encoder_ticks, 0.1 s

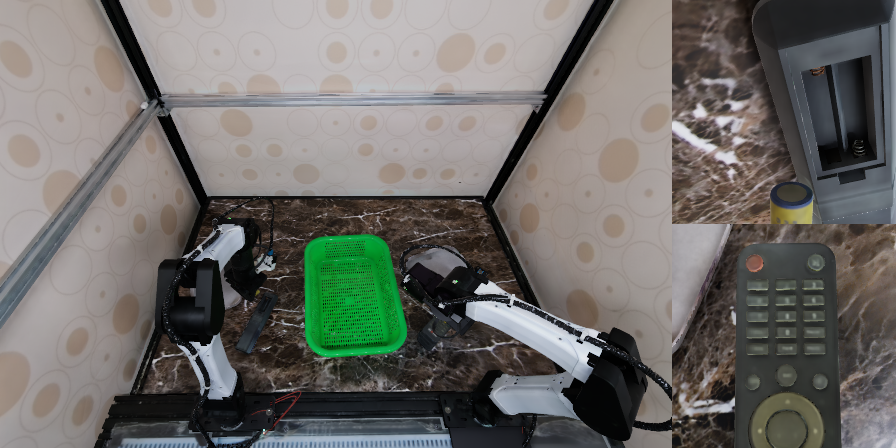R joints 42 74 56 -73 35 93, 209 -245 152, 38 -43 -82, -76 -64 -1, 73. L joints -2 106 77 -74 -2 31, 279 301 81, -23 3 -97, -54 -84 10, 9. Camera -129 65 881, 65 -1 -76, -1 -100 1
2531,2884,2685,1215,2448,3105,73,2029,3251,2919,1205,2029,2403,9

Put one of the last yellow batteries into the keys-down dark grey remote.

2531,2884,2685,1215,2448,3105,73,1990,3234,2899,1199,2010,2245,0
